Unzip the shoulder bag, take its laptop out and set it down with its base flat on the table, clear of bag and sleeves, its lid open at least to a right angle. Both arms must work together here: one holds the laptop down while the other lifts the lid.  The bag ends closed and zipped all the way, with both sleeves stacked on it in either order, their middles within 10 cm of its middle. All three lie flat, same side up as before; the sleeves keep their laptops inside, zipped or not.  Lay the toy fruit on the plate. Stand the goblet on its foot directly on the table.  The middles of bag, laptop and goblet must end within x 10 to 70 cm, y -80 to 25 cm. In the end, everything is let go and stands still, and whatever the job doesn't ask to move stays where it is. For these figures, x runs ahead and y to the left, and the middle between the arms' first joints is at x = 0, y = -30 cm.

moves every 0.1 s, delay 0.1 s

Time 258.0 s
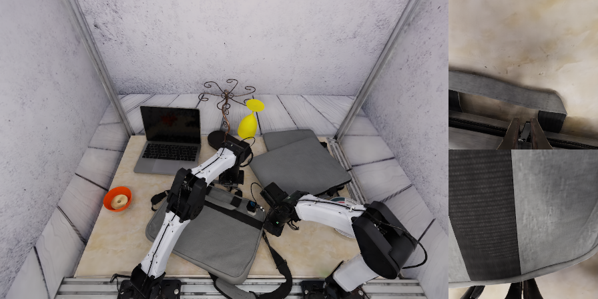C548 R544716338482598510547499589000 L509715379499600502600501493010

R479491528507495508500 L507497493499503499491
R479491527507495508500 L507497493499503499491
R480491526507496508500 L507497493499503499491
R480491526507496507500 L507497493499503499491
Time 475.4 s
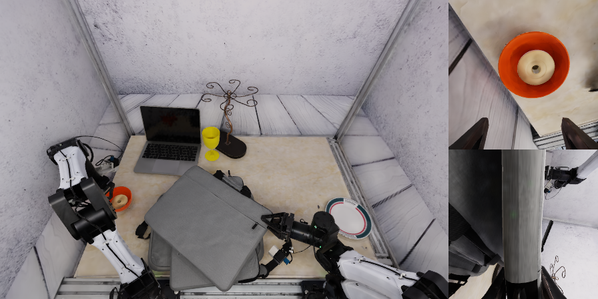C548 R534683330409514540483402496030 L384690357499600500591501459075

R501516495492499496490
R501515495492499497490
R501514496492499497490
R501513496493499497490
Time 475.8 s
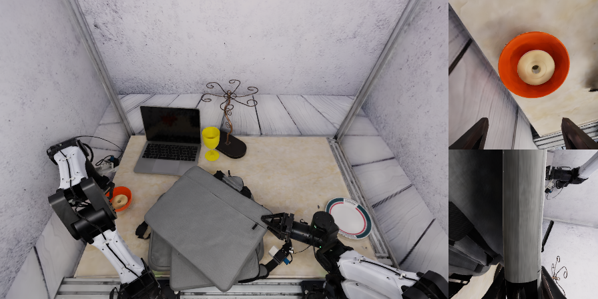C548 R534683330410515540482402497030 L384690357499600500591501459075

R500513496493499497490
R500512496493499498490
R501512496494499498490
R501512497494499498490
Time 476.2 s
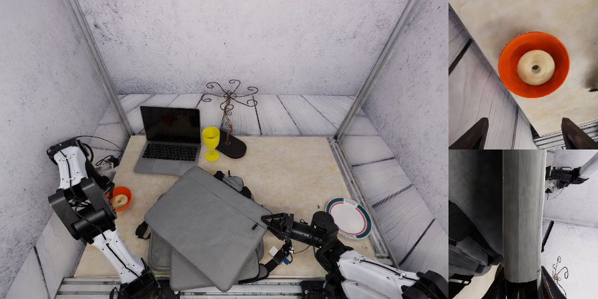C548 R534684330409516539482402498030 L384690357499600500591501459075

R501511496494499498490
R501510496494500498490
R501510496494500498490
R501510497495500498490
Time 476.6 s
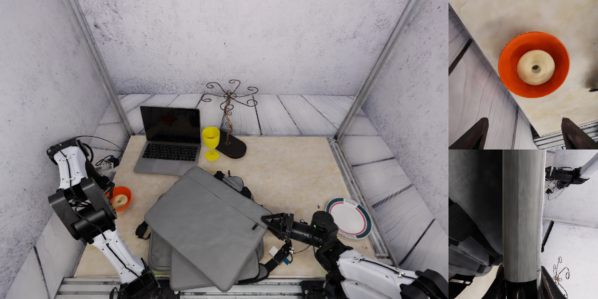C548 R534684330409516539482402498030 L384690357499600500591501459075

R501510497495500498490
R501510497495500498490
R501510497495500498490
R501510497495500498490
R501509497495500498490
R501509497495500498490
R501509497495500497490
R501509497495500497490
R501509498495500497490
R500509498495500497490
R500509498495500498490
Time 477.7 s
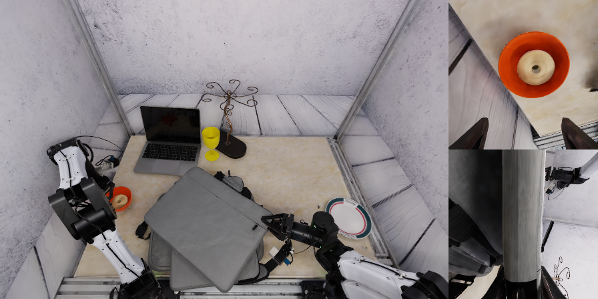C548 R534684329409516539482402499030 L384690357499600500591501459075

R500509498495500498490
R500512499495500496490
R500515499494500494490
R499518499493500492490
R499521499493500490490
R500520499493500490490
R502519499493501491490
R503518498493502491514
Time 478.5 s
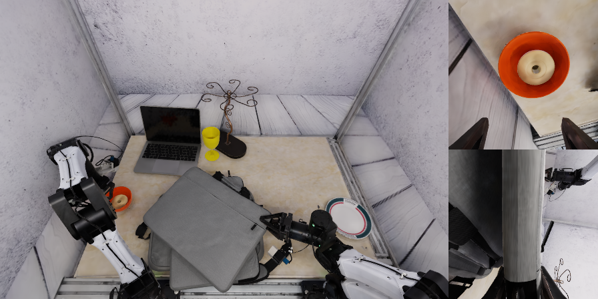C548 R533684330409518538481402499030 L384690357499600500591501459075

R504517498493502491506
R504516499493503491521
R500483511509503498512
R506471513515504501509
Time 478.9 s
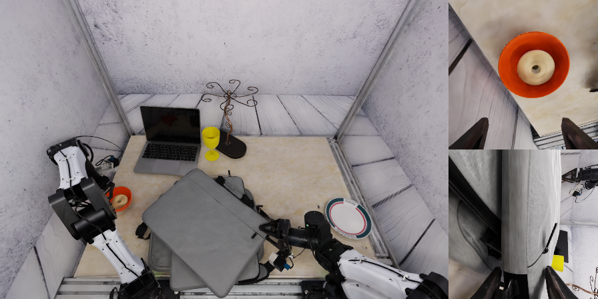C548 R534696324412537531469408524053 L384690357499600500591501459075

R513465512520505502500
R521465510522506502500
R524466508522506502500
R523464508523505502500
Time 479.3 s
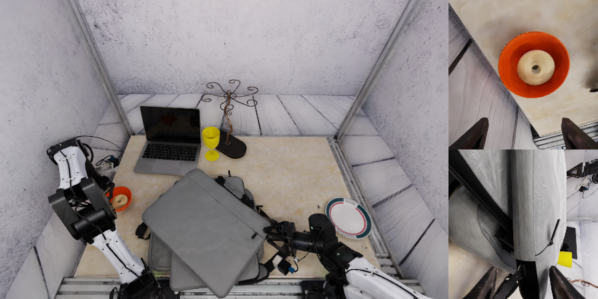C548 R539696321414540533469409529054 L384690357499600500591501459075

R522463507524503501500
R518451513521505502500
R514437518518507502500
R510422524517509503500
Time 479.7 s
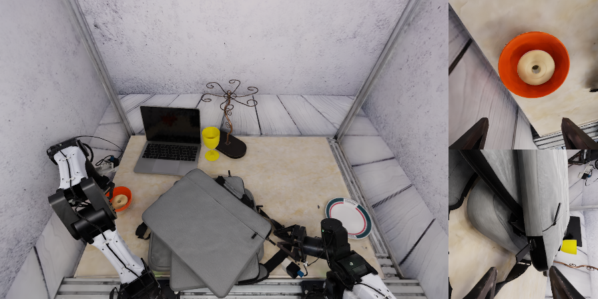C548 R547696319418543537472412539054 L384690357499600500591501459075

R506425526522507504500
R508428528520510504500
R507442526521508502500
R505444527525506501500
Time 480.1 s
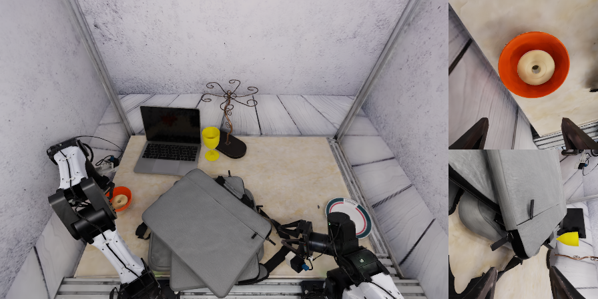C548 R549686319419546538477417551054 L384690357499600500591501459075

R504450528529504501500
R503453528531503500500
R503452529532503500500
R502451529533502501500
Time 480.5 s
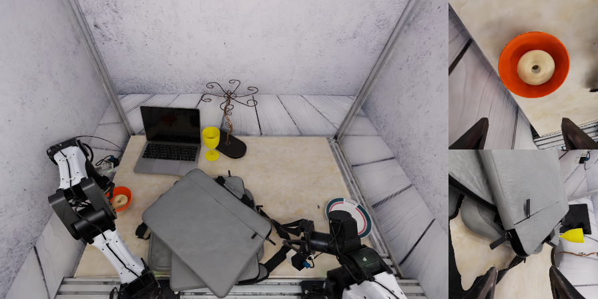C548 R549685319420547538478419554054 L384690357499600500591501459075

R501453528532501501500
R500460524529500501500
R498467518525499501500
R498473514521499501500
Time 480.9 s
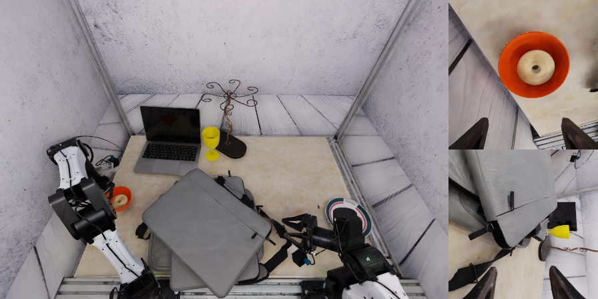C548 R550679323422542546478412543054 L384690357499600500591501459075

R498478512516499502500
R497482510512499502500
R498486507509500502500
R498489505506500502500
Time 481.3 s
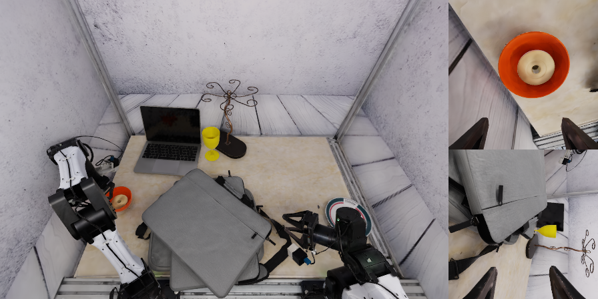C548 R550675325421537550478408532054 L384690357499600500591501459075

R498493503503500501500
R499496502
hold
hold
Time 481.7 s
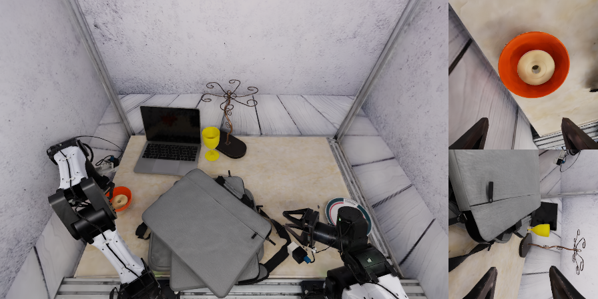C548 R550673326421534551479407529054 L384690357499600500591501459075

R500503500
R500503499
R500502499
R500502499
R500502499
R500502499
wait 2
L502505501500492500500
L504510503500485500500
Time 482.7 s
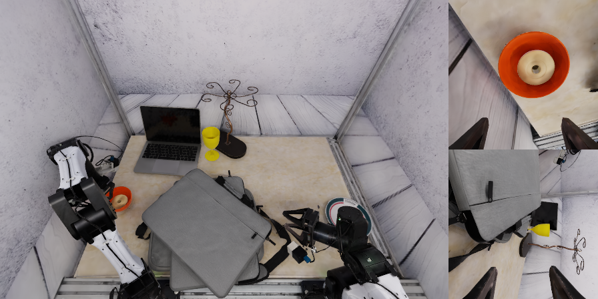C548 R550673326421534551479407529054 L384690357499600500591501459075

L506515504500478500500
L506517504500474501500
L507517506501472501500
L507516507501471502500
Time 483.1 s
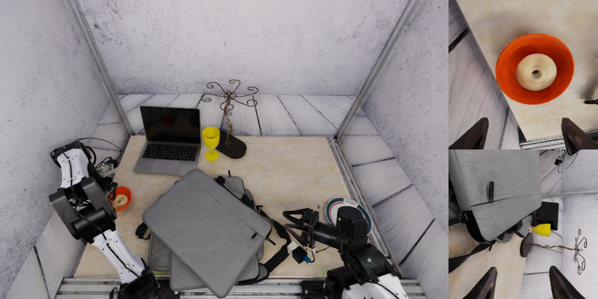C548 R550673326421535551479407530054 L385694356500600498597499477075

L505514508502470502500
L505513508502470502500
L505514507502470502500
L505515507501470502500
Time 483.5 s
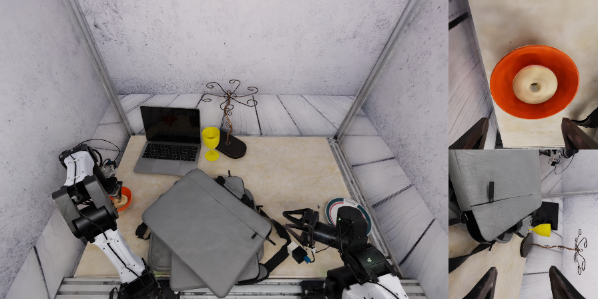C548 R550673326421535551479407530054 L388699358500600498600500504075

L506515507501470502500
L505515508501470502500
L504518506501475502500
L503520505501480501500
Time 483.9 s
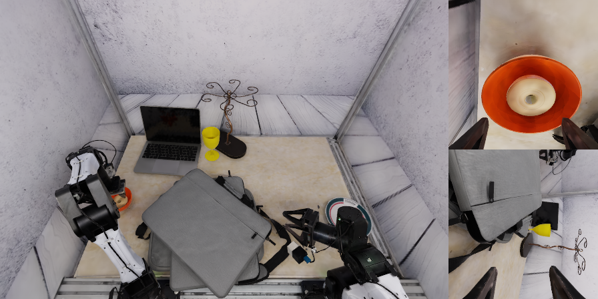C548 R550673326421535551479407530054 L390703359500600499595501530075

L501521504500487501500
L500520504500492501500
L500519504500496501500
L501515502
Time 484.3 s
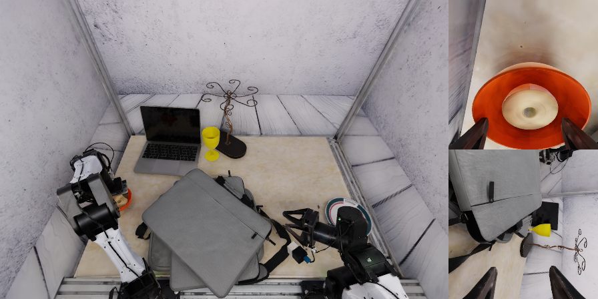C548 R550673326421535551479407530054 L391708360499600499591501542075

L501513502
L501513502
L501515502
L501516501
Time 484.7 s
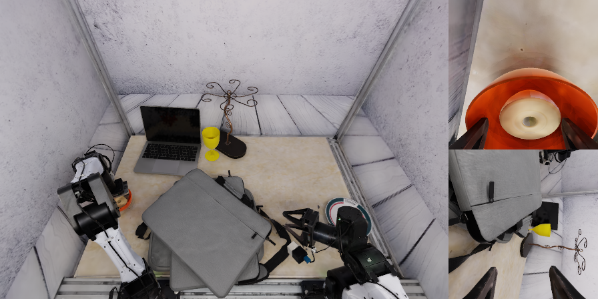C548 R550673326421535551479407530054 L390711360499600500590501543075

L502515501
L502511500499499500478
L502508500499499500478
L502507500499499500488
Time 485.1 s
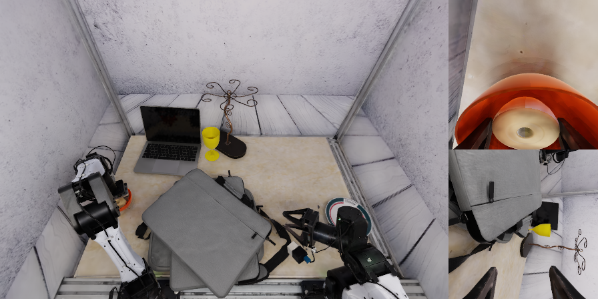C548 R550673326421535551479407530054 L390713360499600500590501543065

L502507500499499500490
L502507500499499500490
L502506500499499500490
L502506499
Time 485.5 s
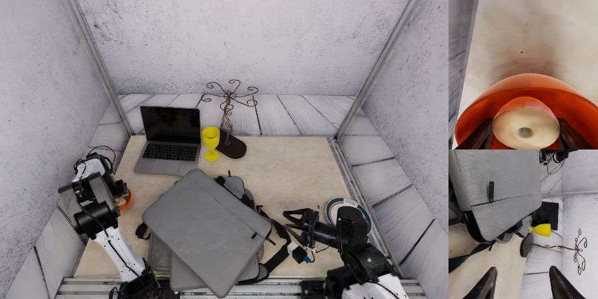C548 R550673326421535551479407530054 L390713360499600499590502544064

L502506499
L501506498
L501506498
L501506498
L501506498
L501506498
L501506498
L501506498
L501506498
L501506498
L501506498
L501506498
R501494512495499506505 L501491498
R503488525489498512505 L501476498
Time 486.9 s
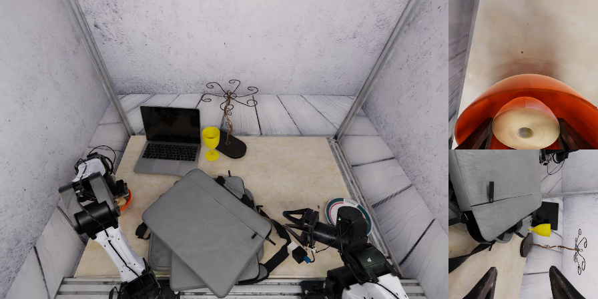C548 R550673326421535551479407530055 L391713360498600499590502544064

R505482536485498517506 L501461499
R503476536486496520500 L500448500
R498477520493494516500 L500455501
R498475517495494516500 L508454497504504499490
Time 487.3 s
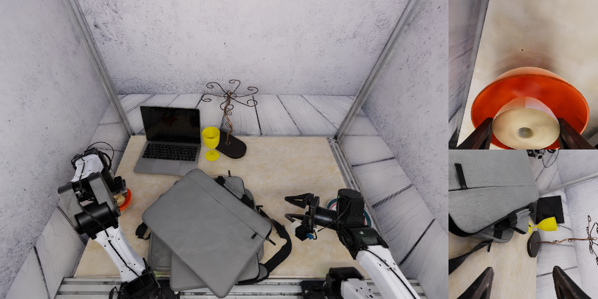C548 R553671339417532545494413549061 L390705361498600498590502544064

R499476519492495516500 L516451494507508499490
R501479518493496514500 L515450496509508499490
R502482521491497514507 L519444499514511500490
R502484519489497515507 L524445498516514499490
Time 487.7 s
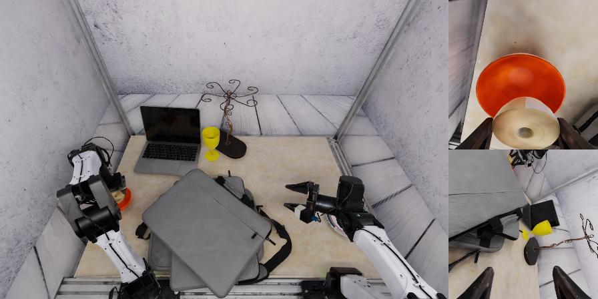C548 R553666345412525541502417556063 L393698360500600501591500541064

R502481518491497514500 L524451498515514499490
R500481517490497514500 L528451497516516498490
R497482514488497514500 L529451497517516498490
R497485511489497513500 L527456497516515498490
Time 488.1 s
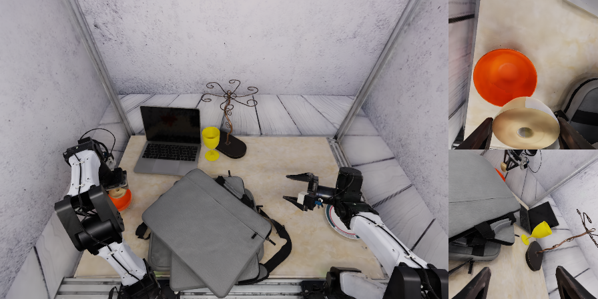C548 R554663352409517537512425565068 L400687360502599514595494529064

R494486508486496511506 L529453497517516498490
R492487505484494509506 L530452497518517498490
R492489504486494507500 L528456497516516498490
R487493498483493507500 L534458496516515495490
